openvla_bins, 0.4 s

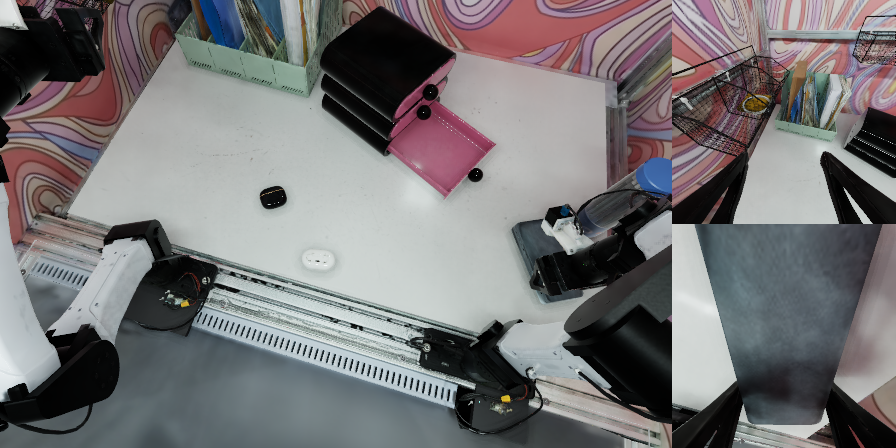R 415 104 685, -3 38 92, 98 -15 10, 75. L -331 -249 440, 4 -78 63, 100 3 -1, 72. Camera 696, 0 -39 -92

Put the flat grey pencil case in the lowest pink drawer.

127 129 134 128 128 129 162 128 128 128 128 128 128 192
